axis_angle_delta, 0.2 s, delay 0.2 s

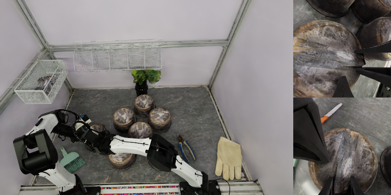R 262 243 99, 58 44 -69, 66 -75 7, 30. L 271 295 97, 2 -64 -77, -72 -54 43, 0. Camera -135 -46 893, 66 -1 -76, -5 -100 -2

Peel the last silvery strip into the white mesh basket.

right position: -0.4 -0.7 -1.8; rotation: -0.78 0.61 0.15 3.2; gripper: 0.9
left position: -0.4 1.3 -2.7; rotation: 0.86 0.41 -0.29 5.8
